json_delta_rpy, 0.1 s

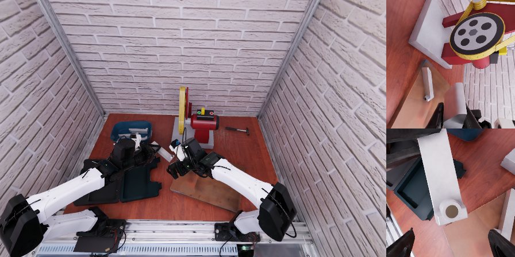R 239 -16 176, 28 61 -74, 72 -64 -25, 89. L 301 77 214, 68 -60 -42, 16 -44 88, 19. Camera -132 -80 887, 65 -1 -76, 2 -100 3

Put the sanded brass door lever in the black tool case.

{"right": {"position": {"x": -2.2, "y": -6.3, "z": -0.7}, "rotation": {"roll": -0.3, "pitch": 0.0, "yaw": -0.3}}, "left": {"grip": 0.00}}
